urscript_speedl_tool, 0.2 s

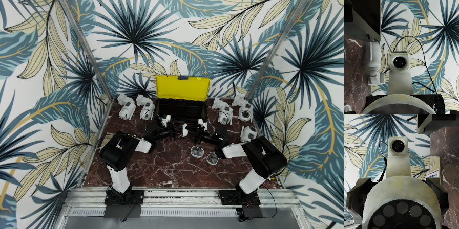R 92 710 436, -94 1 35, 1 100 -1, 62. L 63 706 460, 94 -1 34, -1 -100 0, 79. Camera 884, 0 79 62, 100 0 0

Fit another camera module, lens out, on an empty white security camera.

speedl(in_tool([0.040, 0.002, -0.122, -0.18, 0.40, -0.12]), a=5) # right
rq_move(112) # right
speedl(in_tool([-0.010, 0.015, -0.118, -0.01, 0.00, 0.03]), a=5) # left
rq_move(28) # left
